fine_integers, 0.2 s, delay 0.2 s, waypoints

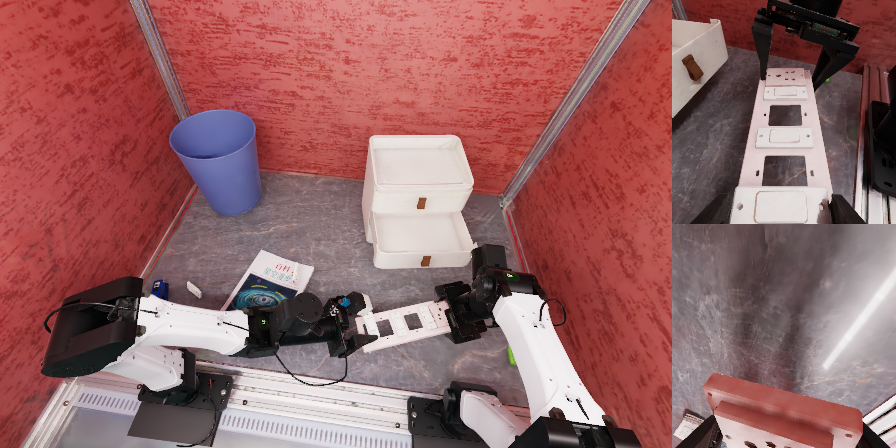R 191 -274 127, 17 21 -96, -92 -31 -23, 70. L 140 -92 163, 29 -89 -35, -94 -33 5, 56. Camera -114 -32 821, 62 4 -78, 10 -99 2
19083,-27383,12744,-23495,16527,-306,7022,13999,-9200,16274,17564,-12090,11720,5628

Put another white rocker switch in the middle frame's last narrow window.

19071,-27358,12739,-23519,16494,-257,5368,13722,-9196,13958,17783,-12262,11443,1518
